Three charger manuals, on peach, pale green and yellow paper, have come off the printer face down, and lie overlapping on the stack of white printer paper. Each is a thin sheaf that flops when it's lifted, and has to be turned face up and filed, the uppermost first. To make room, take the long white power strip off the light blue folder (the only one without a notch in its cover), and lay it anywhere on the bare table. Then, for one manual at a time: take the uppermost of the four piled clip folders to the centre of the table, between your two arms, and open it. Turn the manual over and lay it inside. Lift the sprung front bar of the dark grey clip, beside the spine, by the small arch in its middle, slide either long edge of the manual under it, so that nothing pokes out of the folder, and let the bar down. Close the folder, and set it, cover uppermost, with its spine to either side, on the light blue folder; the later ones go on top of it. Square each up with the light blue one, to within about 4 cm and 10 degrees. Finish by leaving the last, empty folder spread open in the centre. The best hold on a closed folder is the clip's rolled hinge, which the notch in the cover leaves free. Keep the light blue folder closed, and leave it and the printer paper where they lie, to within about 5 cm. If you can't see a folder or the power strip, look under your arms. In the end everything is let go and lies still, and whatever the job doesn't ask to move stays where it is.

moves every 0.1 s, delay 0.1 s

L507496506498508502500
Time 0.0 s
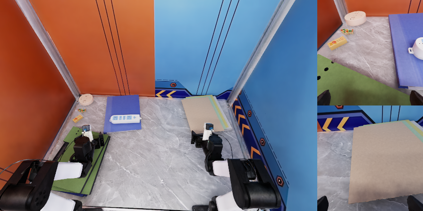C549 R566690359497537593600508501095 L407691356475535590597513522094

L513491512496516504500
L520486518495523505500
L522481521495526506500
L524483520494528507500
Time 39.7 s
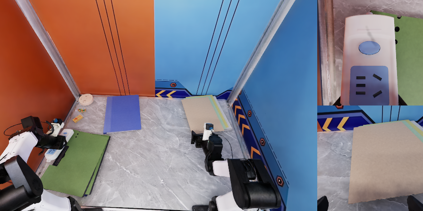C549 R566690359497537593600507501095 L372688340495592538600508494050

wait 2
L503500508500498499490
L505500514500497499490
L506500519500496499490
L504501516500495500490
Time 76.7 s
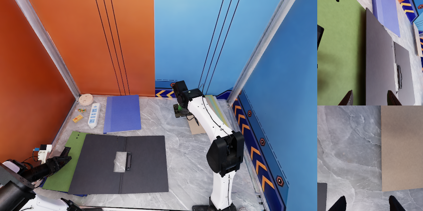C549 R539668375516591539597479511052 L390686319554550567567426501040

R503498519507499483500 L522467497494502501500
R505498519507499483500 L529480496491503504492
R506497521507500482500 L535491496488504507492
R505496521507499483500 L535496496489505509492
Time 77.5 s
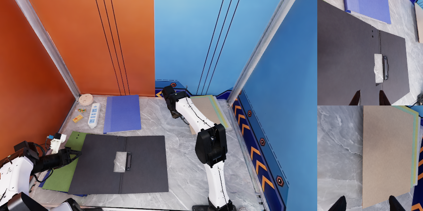C549 R542675384546578543583445512052 L415674319556565552577436497022

R505499522507499480500 L527512504487498517494
R504497521507500481500 L522513505489498517500
R504498521507500480500 L521515507489496518500
R504498521508499479500 L520517510489495519500
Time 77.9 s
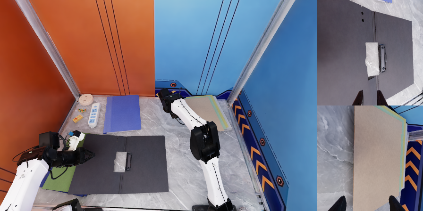C549 R544679390559567545571431511052 L428677318550577539584446498016

R503496519507499481500 L517515511492494518500
R503497519507499480500 L517515514492494519500
R503498521507500479500 L517513518494493520500
R502497519507500481500 L515509521496494518500
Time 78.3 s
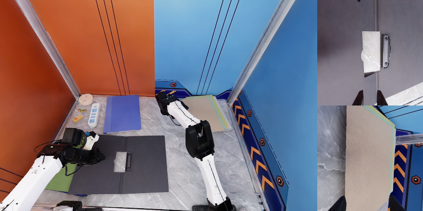C549 R546682394570554547557418510052 L439683317539589524592460501016

R500493513506500487500 L518508522497494518500
R499489507505499492500 L519509522497494518500
R497484505506499496500 L518507521498495517500
R496485504505499497500 L521509519497497517500
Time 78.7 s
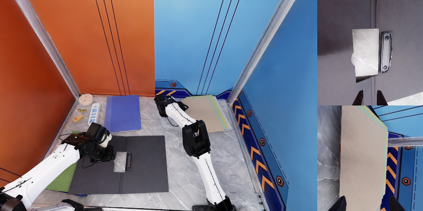C549 R548684397575546548548413509052 L449688319526596513596473501016

R497487502504500498500 L519508517497497517500
R497488501503500498500 L519508516497497516500
R497489501503500499500 L510505511499497513500
R498490501 L504503509499497512500
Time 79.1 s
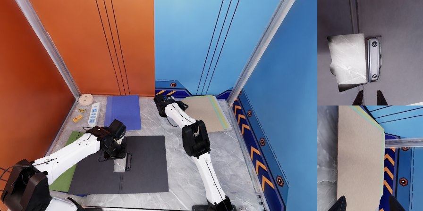C549 R547683398575544549546412508052 L459692322515599507599485501016

R499493501 L503502508500497511500
R500495501 L505502509500498511500
R500496501 L505503507500499510500
L502502506500499509500
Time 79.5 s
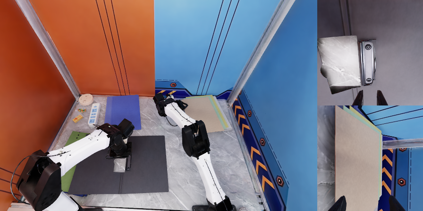C549 R546681398575543550546412506052 L462693323509600503600491502016

L500501507501499509500
L500501506501500509500
L501501506501500509500
L501501506501500508500
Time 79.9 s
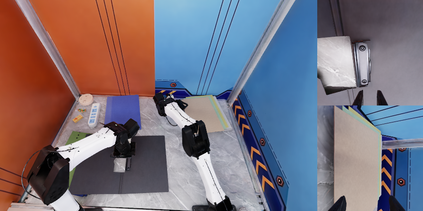C549 R546681398575543550546412506052 L465694323505600500600495502016

L497500506501499507500
L494499505502499506500
L493498505503499506500
L493497505503500506500
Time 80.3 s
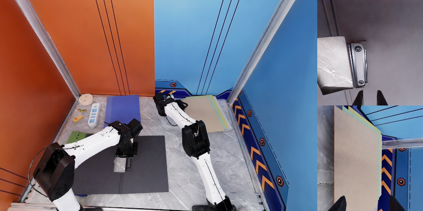C549 R546681398575543550546412506052 L466695323504600498600496502016

L493497506503500506500
L494497506504500505500
L494499505503500504500
L496500503502500503500
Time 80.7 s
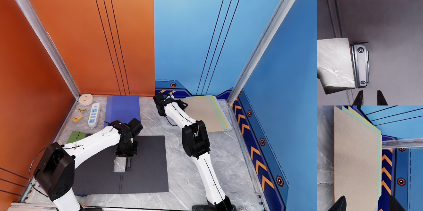C549 R546681398575543550546412506052 L465694325501600500600499502016

L497500501
hold
hold
hold
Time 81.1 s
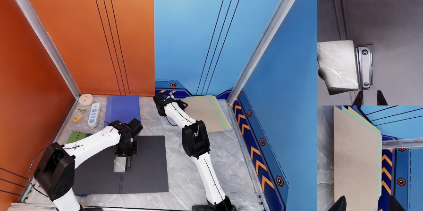C549 R546681398575543550546412506052 L464694325499600502600501502016

hold
R500515500 L502506498
R499528500 L502513496
R499542499 L502520495500499500500
R499550498 L502525494
R498554499 L503525496
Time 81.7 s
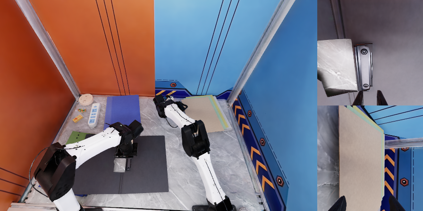C549 R547687398575543550547412505052 L464698323498600501600502502016

R497553500 L504523498501498499500
R497543500500501500500 L503519499
R502529500 L503519501
R508517500 L502520501
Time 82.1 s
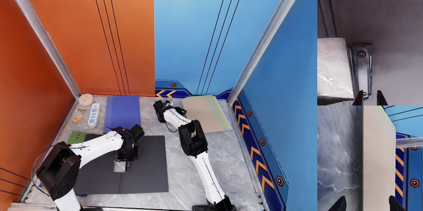C549 R547699398576543549547412506052 L465703322498600501600502503016

R512510500 L501519501
R514506500 L501516501
R514500502 L501512501
R513497502 L501509501
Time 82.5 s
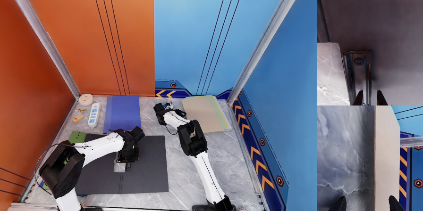C549 R547702398576542550546411505051 L465707322498600501600501504016

R515497502 L500508500
R515497501 L500507499
R514497500 L499506499
R515496500 L499506498
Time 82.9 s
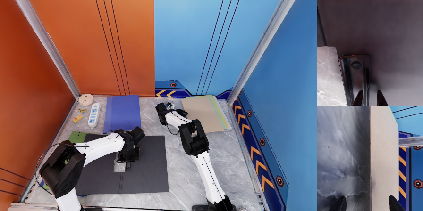C549 R551702398576541550545411504051 L466707323499600502600501504016

R512496500 L499506498
R509496500 L499505498
R506496500 L500503499
R504496499
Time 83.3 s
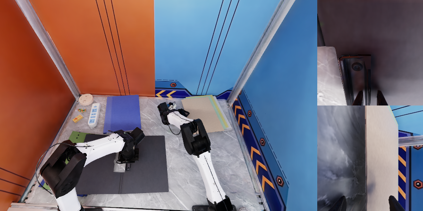C549 R553702399577541549545411505051 L465708322499600501600501504016

R504496499
R504496499
R504496499
R502496500
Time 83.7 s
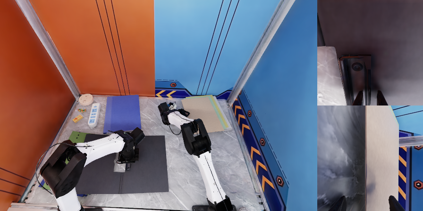C549 R553702398576543549546411506051 L465709322499600502600501504016

R500496501
R498496501
R498497501
R498497501
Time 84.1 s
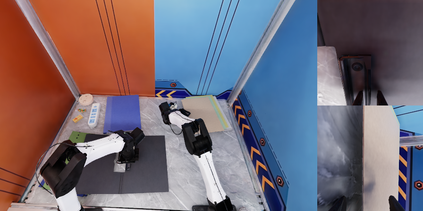C549 R554702398576543549547412506051 L465709322499600502600501504016

R498498501
R499498501
R499498501
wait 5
R500499500500500500495 L500500500500500500495
R500499500500500500495 L500500500500500500495
R500499500500500500490 L499500500500500500493
R500499500500500500490 L499500500500500500494
R500499500500500500490 L499500500500500500495
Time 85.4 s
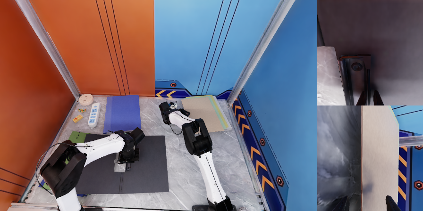C549 R554701398576543549547412506039 L466709322499600502600501504005

R500500500500500500490 L499500500499500500495
R500500500500500500490
R500500500500500500490
R500500500500500500490
